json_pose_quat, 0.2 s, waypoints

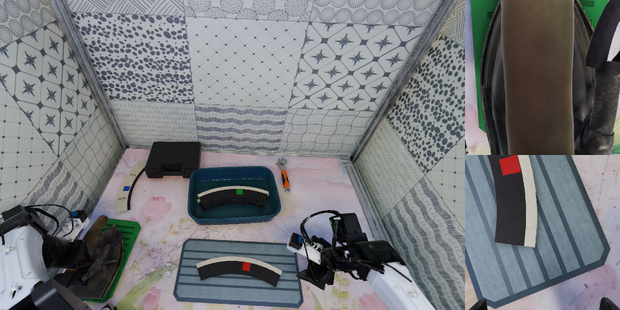R 188 -205 117, 19 45 -87, 93 -36 1, 78. L 163 452 130, 16 -6 -99, 0 -100 6, 33. Camera -55 14 820, 69 1 -72, 4 -100 2
{"right": {"position": [0.188, -0.205, 0.117], "rotation": [0.138, -0.796, -0.549, -0.213], "gripper": 0.078}, "left": {"position": [0.163, 0.452, 0.130], "rotation": [0.028, 0.996, 0.003, 0.080], "gripper": 0.033}}

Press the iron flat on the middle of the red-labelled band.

{"right": {"position": [0.185, -0.213, 0.119], "rotation": [0.168, -0.783, -0.546, -0.246], "gripper": 0.079}, "left": {"position": [0.183, 0.461, 0.165], "rotation": [-0.014, 0.988, -0.030, 0.153], "gripper": 0.000}}
